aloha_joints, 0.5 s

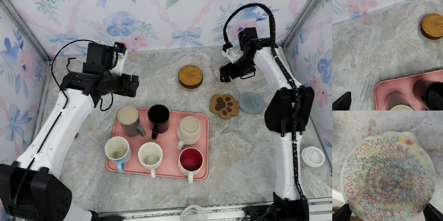R joints 3 147 138 -66 -6 -19, 553 -259 51, 24 12 -96, 38 -93 -3, 91. L joints -16 97 89 -43 3 4, 437 176 222, 59 -21 -78, -34 -94 0, 93. Camera -1 58 834, 46 -3 -89, -7 -100 0
[-0.274, 1.687, 1.552, -0.754, 0.047, 0.064, 1.00, 0.056, 2.572, 2.411, -1.156, -0.110, -0.325, 0.97]

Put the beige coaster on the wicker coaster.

[-0.274, 1.687, 1.552, -0.754, 0.047, 0.064, 1.00, 0.156, 2.409, 2.242, -1.009, -0.082, -0.214, 0.86]
